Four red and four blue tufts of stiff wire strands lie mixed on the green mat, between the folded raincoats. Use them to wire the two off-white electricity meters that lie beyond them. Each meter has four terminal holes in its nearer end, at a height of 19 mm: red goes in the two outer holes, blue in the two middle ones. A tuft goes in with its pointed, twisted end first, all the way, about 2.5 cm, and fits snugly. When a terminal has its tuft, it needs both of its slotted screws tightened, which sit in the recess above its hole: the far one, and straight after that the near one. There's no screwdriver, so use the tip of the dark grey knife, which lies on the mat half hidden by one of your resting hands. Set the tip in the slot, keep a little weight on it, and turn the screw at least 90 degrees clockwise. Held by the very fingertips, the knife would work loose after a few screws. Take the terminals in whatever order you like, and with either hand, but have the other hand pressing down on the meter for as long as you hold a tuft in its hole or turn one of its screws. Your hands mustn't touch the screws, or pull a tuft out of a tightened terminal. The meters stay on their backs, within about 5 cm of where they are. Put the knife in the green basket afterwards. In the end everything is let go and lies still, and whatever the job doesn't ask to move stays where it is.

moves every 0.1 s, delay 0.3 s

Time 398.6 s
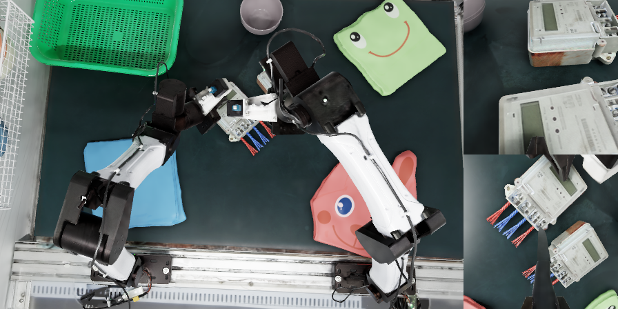C582 R526683301485597520501480598018 L499719317569557545553501415000

R498501501 L498509495496500502500
R498501502 L498509495496500502500
R498501501 L498509495496500502500
R499501501 L498509495496500502500
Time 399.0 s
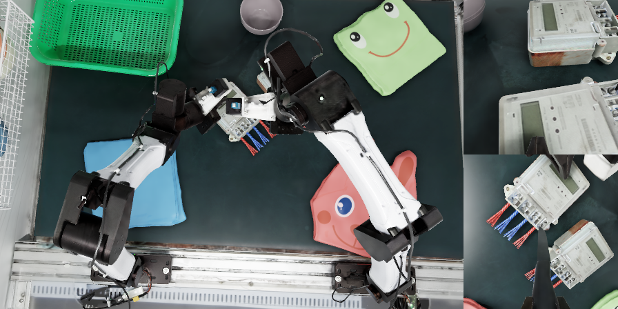C582 R526685301486597519502482598018 L499719317569557545553501415000

R498501501 L498509494496500502500
R499501501 L498509494496500502500
R499501501 L498509495496500502500
R499501501 L498509495496500502500
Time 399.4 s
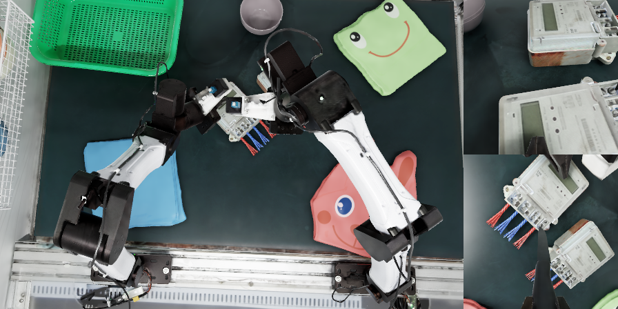C582 R526685301486597519504482598018 L499719317569557545553501415000

R499501501 L498509495496500502500
R499501501 L498509494496500502500
R499501502 L498509494496500502500
R498500501502487497490 L498509495496500502500
